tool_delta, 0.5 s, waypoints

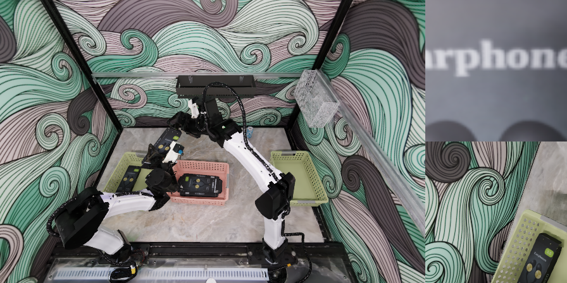R -144 507 520, -82 39 42, 54 78 32, 83. L -237 603 479, -41 -12 90, 55 75 36, 70. Camera 883, 0 76 65, 100 1 0

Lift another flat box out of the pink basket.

R498528485488491483501 L470544562472501518495
